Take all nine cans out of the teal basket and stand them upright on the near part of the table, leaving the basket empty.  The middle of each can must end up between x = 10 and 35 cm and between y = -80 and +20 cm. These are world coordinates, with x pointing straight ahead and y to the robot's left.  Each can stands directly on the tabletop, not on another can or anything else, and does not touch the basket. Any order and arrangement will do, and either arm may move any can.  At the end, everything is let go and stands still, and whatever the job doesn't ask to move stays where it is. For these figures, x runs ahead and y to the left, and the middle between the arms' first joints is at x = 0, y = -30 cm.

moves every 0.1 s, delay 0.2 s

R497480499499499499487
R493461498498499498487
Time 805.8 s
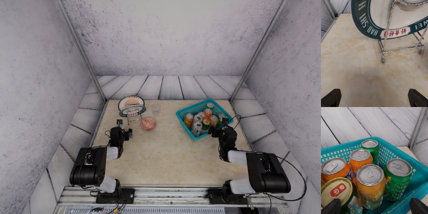C548 R593687381508526596600502491088 L430702380490548587600505508088

R487447497493495498493
R482445497487492499500
R477469493476489499500
R473494488468487498500
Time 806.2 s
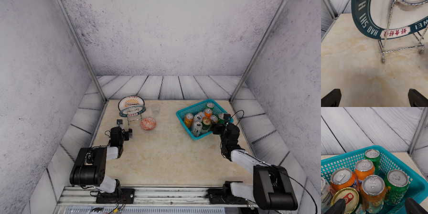C548 R591669382506525597600502493076 L430702380490548587600505508088

R469511484464486497500
R468514481465485497500
R467515481466485496500
R467513480468486496500
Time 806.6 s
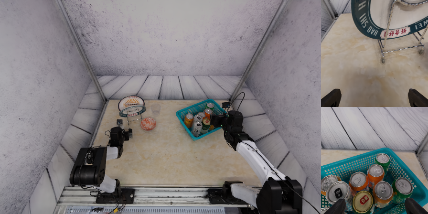C548 R582662382495548588600500505076 L430702380490548587600505508088

R465511480469486495500
R467509479472487495500
R477508481478490496500
R481509482483493497500
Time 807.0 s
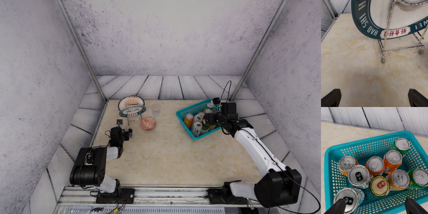C548 R571662380487570570598499519076 L430702380490548587600505508088

R484507484487495497500
R482503488490495498500
R485500492493497498500
R489498494495498499500
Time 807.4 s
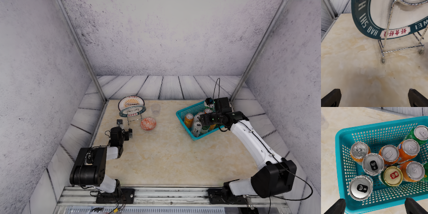C548 R565665376484580558596500527076 L430702380490548587600505508088

R491498495496499499500
R492497496496499499500
R491497497497500499500
R491497498497500499500
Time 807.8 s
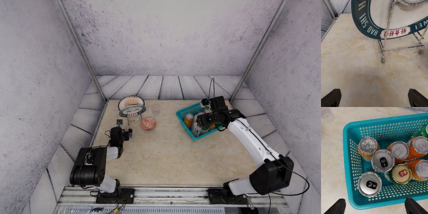C548 R561665374483583554595500530076 L430702380490548587600505508088

R494497498
R498497499
R500496500
R500496500
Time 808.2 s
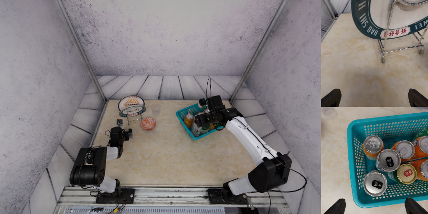C548 R559666374483584551595501531076 L430702380490548587600505508088

R500496501
R500496501
R499496501
hold
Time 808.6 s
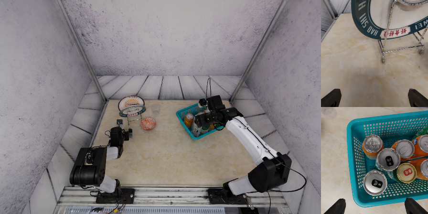C548 R559665374483584551595501530076 L430702380490548587600505508088

hold
hold
hold
hold
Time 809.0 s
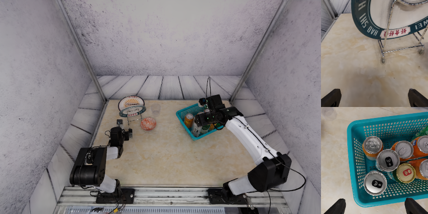C548 R559665374484584551595500530076 L430702380490548587600505508088

hold
R499514504
R497529509
R496538511
R496543510
R497537511
R497530510504500501500
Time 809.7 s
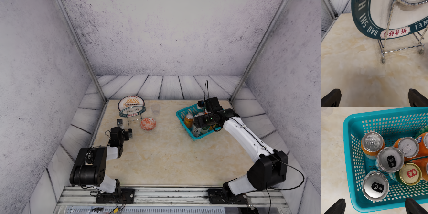C548 R559675375485586549595500530076 L430702380490548587600505508088

R497525510504500501500
R497517508504500501500
R498515507503500501500
R498514505
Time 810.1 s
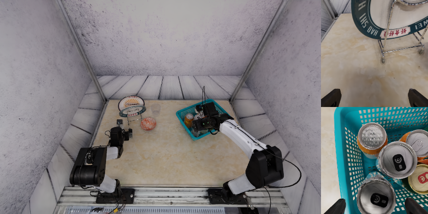C548 R558683376484586549595500530076 L430702380490548587600505508088

R499516504
R499516502
R500515501
R500515501
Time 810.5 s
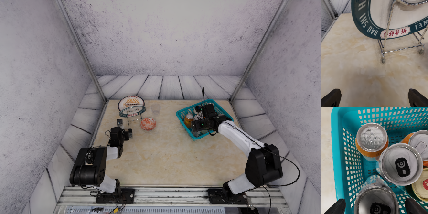C548 R558685377484585551595500530076 L430702380490548587600505508088

R500515501
R500513501
R500510501
R500507500
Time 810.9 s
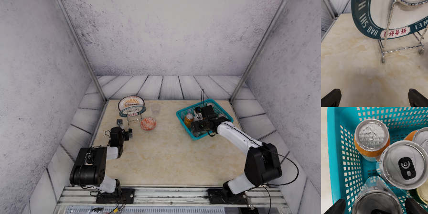C548 R558689378484585551595500530076 L430702380490548587600505508088

R500507500
R501507499
R501507498
R501506498
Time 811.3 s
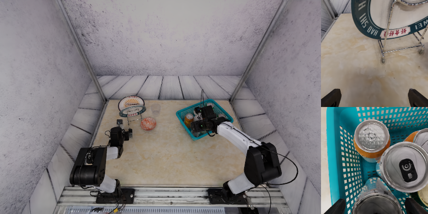C548 R557689378484584552595500530076 L430702380490548587600505508088

R500503500
hold
hold
hold
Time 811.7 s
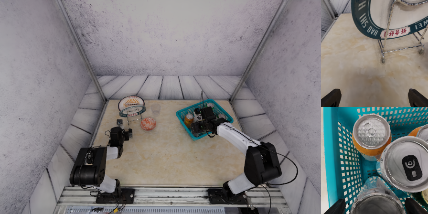C548 R558690378484584551595500530076 L430702380490548587600505508088

hold
hold
R500501499500499500495
R500501499500499500495
R500500499500500500490
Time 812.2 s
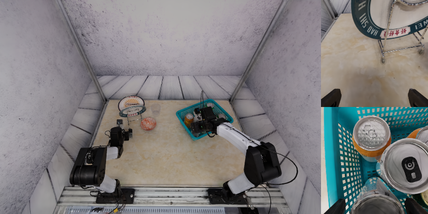C548 R558690378484584551595500530073 L430702380490548587600505508088

R500499500500500500490
R500499500500500500490
R500499500500500500490
R500499500500500500490
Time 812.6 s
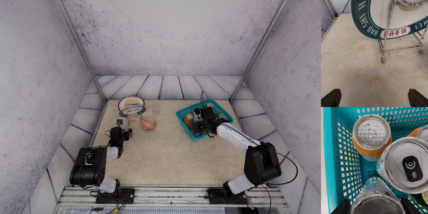C548 R558691378484584551596500530060 L430702380490548587600505508088

R500499500500500500490
R500499500500500500495
R500499500500500500495
R500481499500500500495
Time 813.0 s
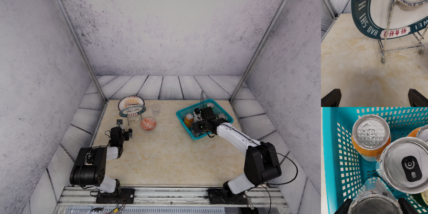C548 R558691378484584551596500530057 L430702380490548587600505508088

R500462499500500500505
R501441499501499500500
R501423504504498501500
R501416503505497502500
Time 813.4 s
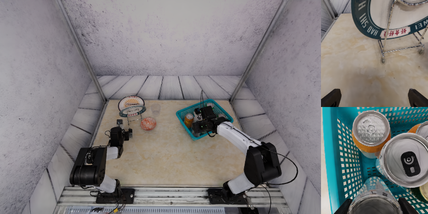C548 R558686377485587548596500530057 L430702380490548587600505508088

R501416499504495501500
R493424493503494501500
R486432488501493500500
R474457483499493500500
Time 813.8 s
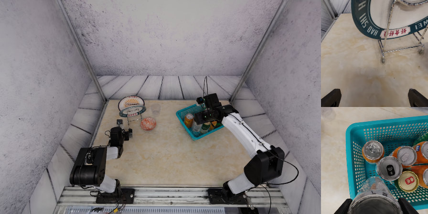C548 R557661379483584552595500532057 L430702380490548587600505508088

R463476479499492500500
R461489479499494500500
R462491483500496501500
R463486489503498502500
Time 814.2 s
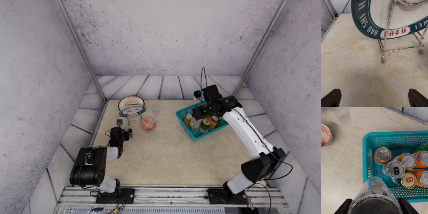C548 R547653372478586546591501542057 L430702380490548587600505508088

R463481493506500503500
R461479493507500503500
R460480493507500503500
R462482494506500503500
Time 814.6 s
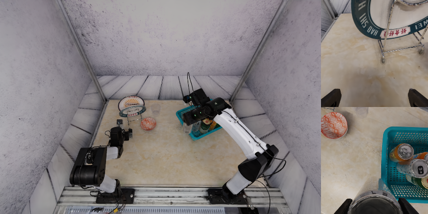C548 R534654366476587542588501547057 L430702380490548587600505508088

R462487494506500504500
R463490494506500504500
R464492495506500504500
R464499498507500505500
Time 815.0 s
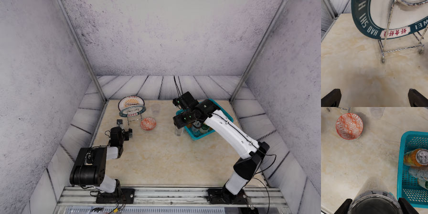C548 R521655361475588540586501552057 L430702380490548587600505508088

R464504501508500506500
R467508504508501506500
R471517505507500505500
R474522507507500505500
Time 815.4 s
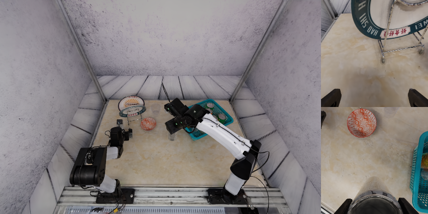C548 R511661357473588539583501555057 L430702380490548587600505508088

R476524508508500506500
R478524509508500506500
R479523511509500507500
R480519513509501508500
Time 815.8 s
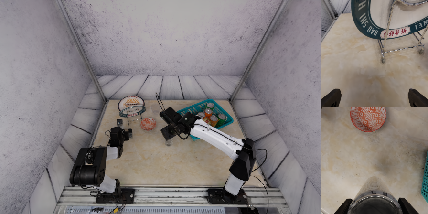C548 R507675354474589537582500558057 L430702380490548587600505508088

R482507514509501508500
R483502514509502508500
R484499514509502508500
R486502512508502507500
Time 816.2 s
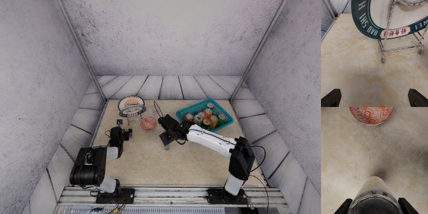C548 R505685354473589537581500558057 L430702380490548587600505508088

R489501510507502506500
R489499510507502505500
R489496510507502505500
R489495511507501505500
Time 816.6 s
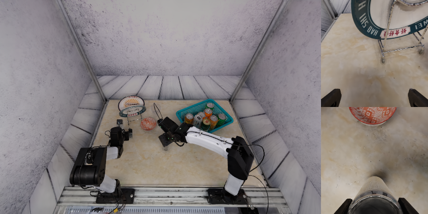C548 R504690355472588538581501558057 L430702380490548587600505508088

R490496511507502505500
R491497510506502505500
R492498509506502504500
R494499508505501504500
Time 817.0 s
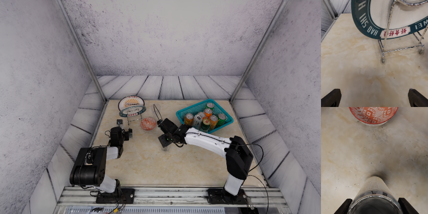C548 R502691356471587539581501558057 L430702380490548587600505508088

R495499506504501503500
R496499505503501502500
R498499504503501501500
R498499504503501501500
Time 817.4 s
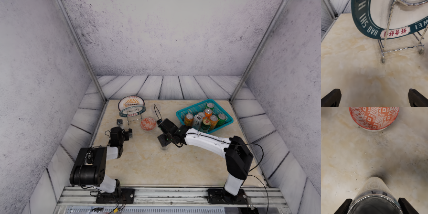C548 R501691357469586541581502558057 L430702380490548587600505508088

R498499504503501501500
R499499503
R499499502
hold
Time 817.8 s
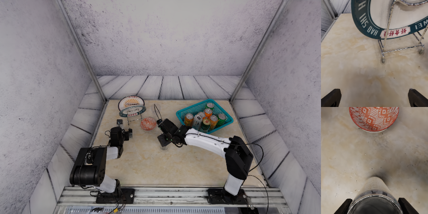C548 R501692357468585543582502558057 L430702380490548587600505508088

hold
hold
hold
R500499501500501500516
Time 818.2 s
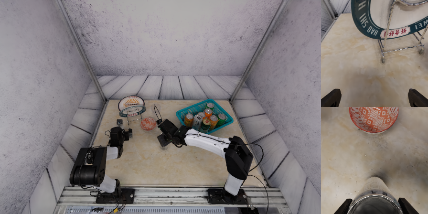C548 R501692357468584543582501558057 L430702380490548587600505508088

R501499501500501500516
R501480500500500500511
R501462498
R511446503499501500495
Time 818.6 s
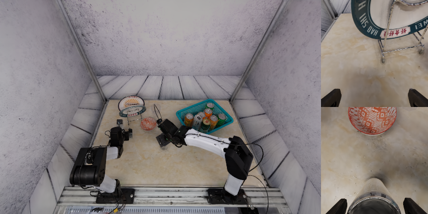C548 R501691358469584545582500557072 L430702380490548587600505508088

R521438507499503500495
R538457508497504498495
R549476511497505497500
R550491510496503496500
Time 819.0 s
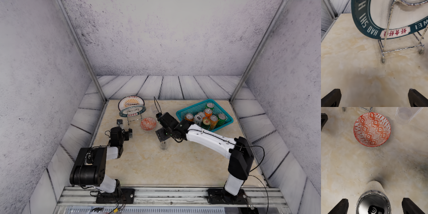C548 R502675362468582548584502554067 L430702380490548587600505508088

R546498508496501497500
R543501507495500497500
R541500507496500498500
R541497509497500499500
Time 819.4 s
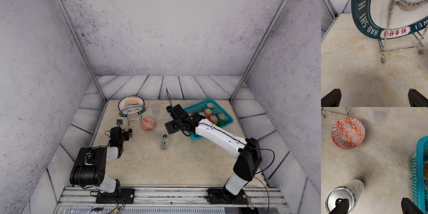C548 R517673369474583549588500547066 L430702380490548587600505508088

R540496508497500500500
R539496508498500500500
R538496508498500500500
R538497508498500500500
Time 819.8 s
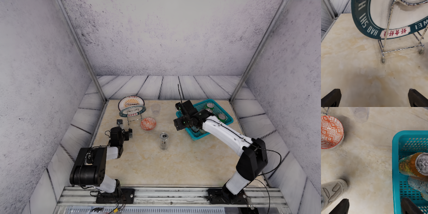C548 R531673376478583551591499541066 L430702380490548587600505508088

R536496509498499501500
R537496510498499501500
R535496509498499501500
R532495508
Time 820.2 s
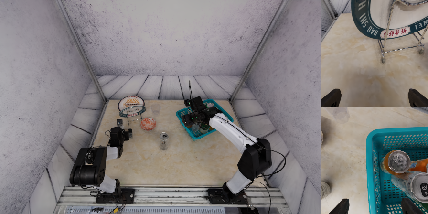C548 R544674382482584551594498535066 L430702380490548587600505508088

R520495504498497502500
R515495503498496502500
R512495502498495502500
R512495503498496502500
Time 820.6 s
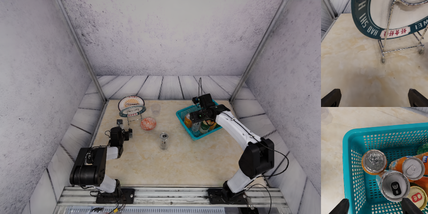C548 R555674386484584552595498532066 L430702380490548587600505508088

R512497503498496501500
R508498502498496501500
R505500501497496501500
R504499501497496502500
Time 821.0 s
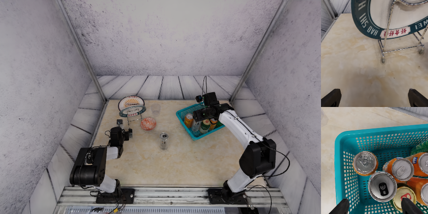C548 R560673388484583553595497532066 L430702380490548587600505508088

R505499501497496502500
R505499500497497502500
R504499499497497502500
R501499498497496502500
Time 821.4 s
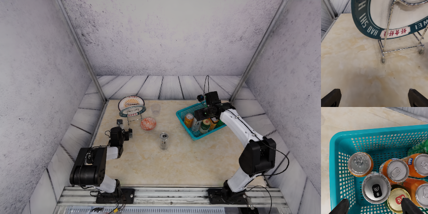C548 R562673390484583553595497532066 L430702380490548587600505508088

R499499497497496502500
R497499496497496502500
R497499496497496502500
R497499496497497502500
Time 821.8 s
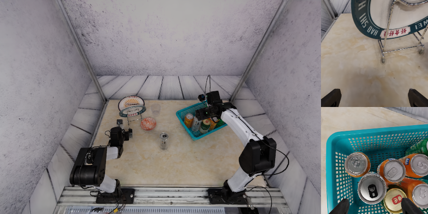C548 R563673390484583553595497532066 L430702380490548587600505508088

R497499496497497502500
R498500496498497502500
R499501497
R499501498
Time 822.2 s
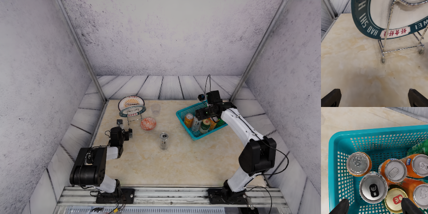C548 R563672390482584552594499534066 L430702380490548587600505508088

hold
hold
hold
hold
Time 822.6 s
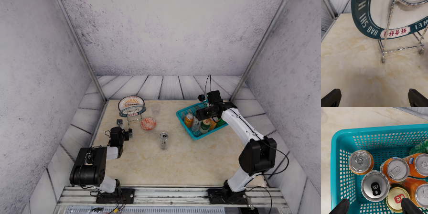C548 R562672389481584550593500535066 L430702380490548587600505508088

R498513505
R496524508
R494532510
R495534509
R496522508
R497515507
